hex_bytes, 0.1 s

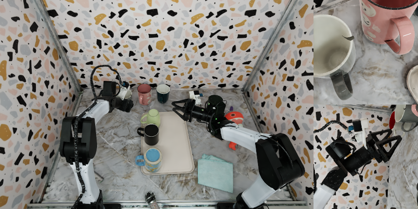R 93 633 516, -90 11 41, 15 99 8, 47. L -168 755 642, 29 73 62, 90 1 -43, 85. Camera 882, 1 77 64, 100 -1 0

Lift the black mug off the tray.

8008008008008008007E97D785D7D875B8018A62E0
